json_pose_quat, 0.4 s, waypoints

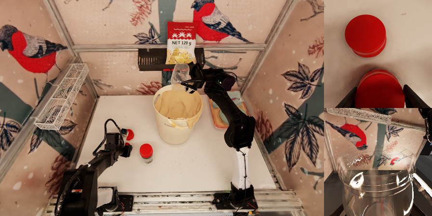R 410 -35 463, -19 97 11, -97 -18 -15, 70. L 287 276 31, 55 -16 -82, -27 -96 0, 63. Camera -121 60 889, 64 -1 -77, -2 -100 0
{"right": {"position": [0.410, -0.035, 0.463], "rotation": [0.514, -0.545, 0.384, 0.539], "gripper": 0.070}, "left": {"position": [0.287, 0.276, 0.031], "rotation": [0.042, 0.944, -0.129, 0.299], "gripper": 0.063}}

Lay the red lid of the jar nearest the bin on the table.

{"right": {"position": [0.419, -0.036, 0.462], "rotation": [0.515, -0.524, 0.393, 0.554], "gripper": 0.030}, "left": {"position": [0.283, 0.276, 0.027], "rotation": [0.044, 0.948, -0.130, 0.289], "gripper": 0.022}}
